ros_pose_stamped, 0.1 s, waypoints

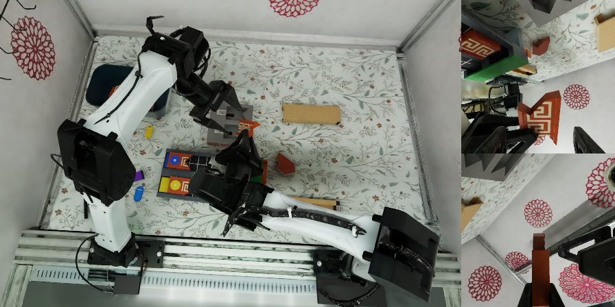R 285 2 198, 96 -17 -20, 26 72 65, 14. L 328 41 203, -27 -72 -64, 85 -49 20, 63. Camera 25 37 800, 34 0 -94, 5 -100 2
right_pose: {position: {x: 0.2850, y: 0.0020, z: 0.1985}, orientation: {x: 0.335, y: 0.700, z: 0.173, w: 0.607}}
right_gripper: {position: 0.0137}
left_pose: {position: {x: 0.3280, y: 0.0407, z: 0.2026}, orientation: {x: 0.806, y: 0.416, z: -0.311, w: 0.284}}
left_gripper: {position: 0.0627}

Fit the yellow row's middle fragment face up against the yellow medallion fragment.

right_pose: {position: {x: 0.2845, y: 0.0008, z: 0.1987}, orientation: {x: 0.338, y: 0.698, z: 0.170, w: 0.608}}
right_gripper: {position: 0.0000}
left_pose: {position: {x: 0.3273, y: 0.0413, z: 0.2019}, orientation: {x: 0.806, y: 0.416, z: -0.310, w: 0.285}}
left_gripper: {position: 0.0633}
